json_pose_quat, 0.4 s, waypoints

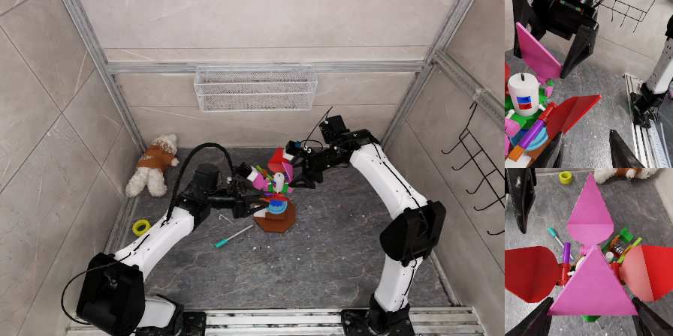R 381 -69 258, 9 71 -70, 99 -12 1, 75. L 285 34 262, 12 -96 -26, -93 -20 30, 44. Camera -122 67 897, 64 -1 -77, -1 -100 0
{"right": {"position": [0.381, -0.069, 0.258], "rotation": [0.255, -0.688, -0.613, -0.293], "gripper": 0.075}, "left": {"position": [0.285, 0.034, 0.262], "rotation": [0.470, 0.669, -0.426, 0.387], "gripper": 0.044}}

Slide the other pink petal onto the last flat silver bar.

{"right": {"position": [0.381, -0.069, 0.246], "rotation": [0.255, -0.686, -0.614, -0.294], "gripper": 0.061}, "left": {"rotation": [0.470, 0.670, -0.426, 0.386]}}
